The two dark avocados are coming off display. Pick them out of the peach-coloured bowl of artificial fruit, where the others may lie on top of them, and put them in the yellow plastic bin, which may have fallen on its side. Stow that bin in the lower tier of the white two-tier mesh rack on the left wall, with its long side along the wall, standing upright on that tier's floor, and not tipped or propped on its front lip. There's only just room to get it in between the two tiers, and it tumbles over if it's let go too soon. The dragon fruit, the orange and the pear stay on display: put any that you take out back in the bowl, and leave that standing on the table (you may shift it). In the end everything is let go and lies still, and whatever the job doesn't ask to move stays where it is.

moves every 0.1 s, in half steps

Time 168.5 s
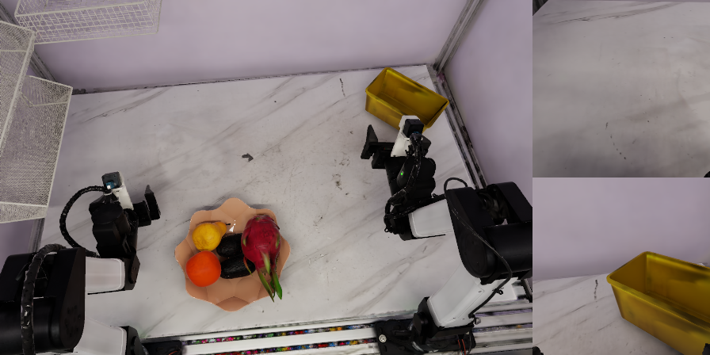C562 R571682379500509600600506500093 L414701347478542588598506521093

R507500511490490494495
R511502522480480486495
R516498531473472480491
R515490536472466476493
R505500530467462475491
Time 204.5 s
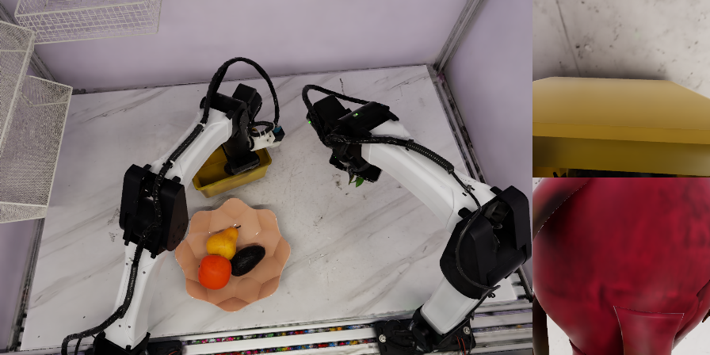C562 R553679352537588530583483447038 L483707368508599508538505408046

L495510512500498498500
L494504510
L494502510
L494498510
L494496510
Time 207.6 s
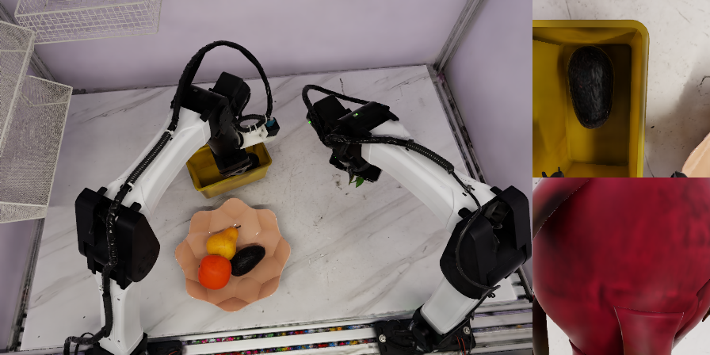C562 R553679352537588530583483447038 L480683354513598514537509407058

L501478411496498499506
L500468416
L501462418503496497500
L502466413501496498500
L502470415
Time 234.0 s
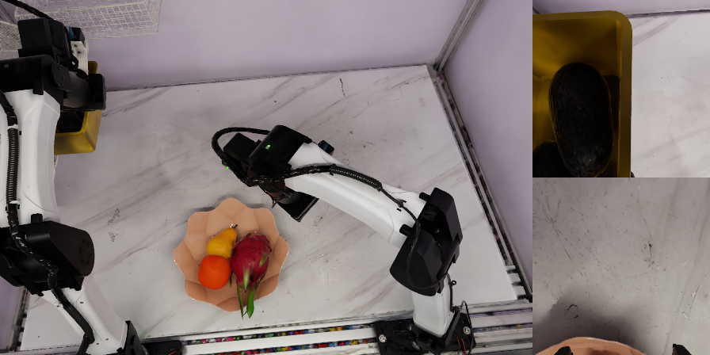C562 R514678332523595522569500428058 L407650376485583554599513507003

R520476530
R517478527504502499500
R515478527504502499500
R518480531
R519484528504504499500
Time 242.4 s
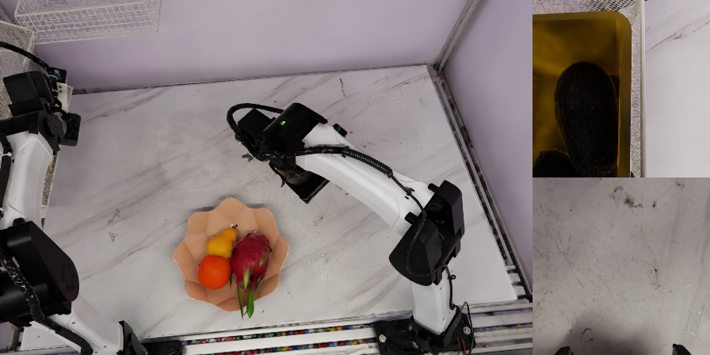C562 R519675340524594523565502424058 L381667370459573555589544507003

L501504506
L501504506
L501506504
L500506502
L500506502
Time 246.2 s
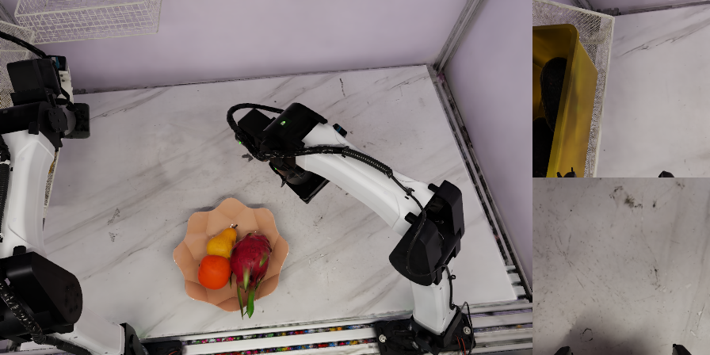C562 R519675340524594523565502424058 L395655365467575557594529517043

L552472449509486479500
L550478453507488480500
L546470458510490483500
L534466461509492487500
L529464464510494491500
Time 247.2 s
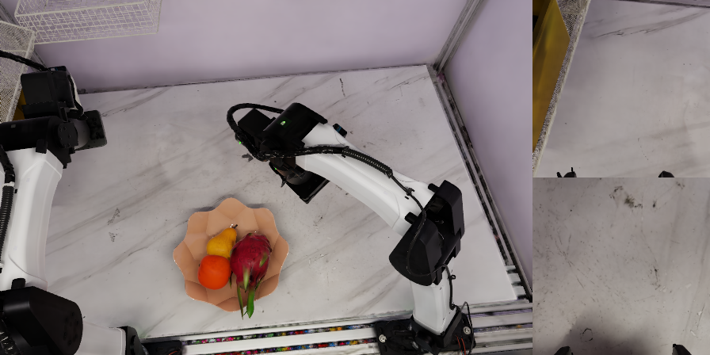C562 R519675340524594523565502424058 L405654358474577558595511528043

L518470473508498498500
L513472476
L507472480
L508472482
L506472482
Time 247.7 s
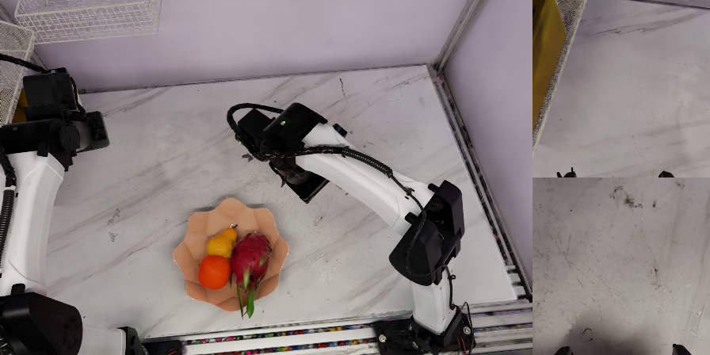C562 R519675340524594523565502424058 L407654357474577558595509529043

L506470482505502503500
L504472483
L501482487
L501494496
hold
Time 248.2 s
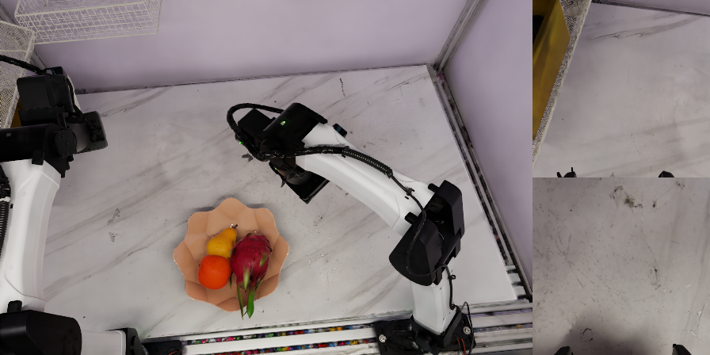C562 R519675340524594523565502424058 L408650355475576560595509529043

hold
L497502503
L497500503
hold
hold
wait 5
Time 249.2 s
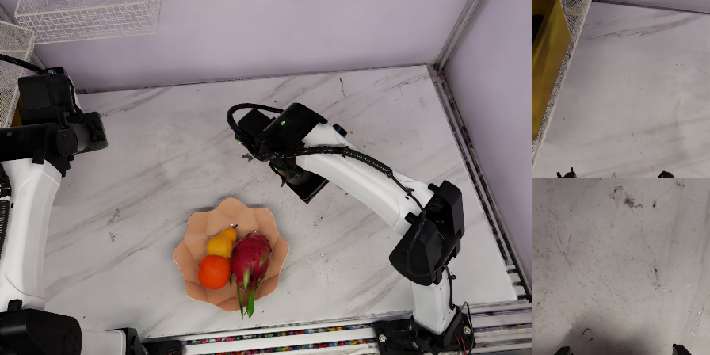C562 R519675340524594523565502424058 L407651355474576560595510529043

hold
hold
hold
hold
hold
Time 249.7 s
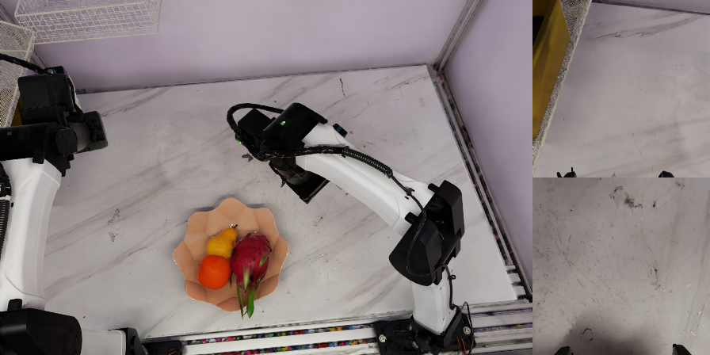C562 R519675340524594523565502424058 L407650355474576560595510529043

hold
hold
hold
hold
hold
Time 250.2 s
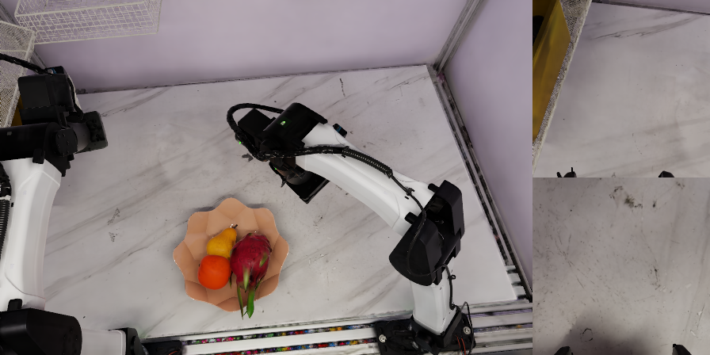C562 R519675340524594523565502424058 L407650355474576560595510529043

hold
hold
hold
hold
hold
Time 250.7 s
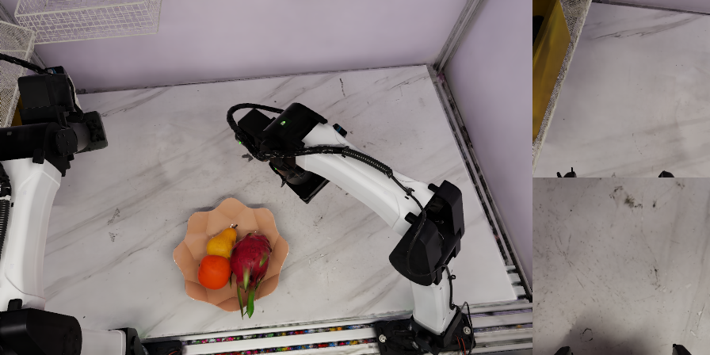C562 R519675340524594523565502424058 L407650355474576560595510529043

done
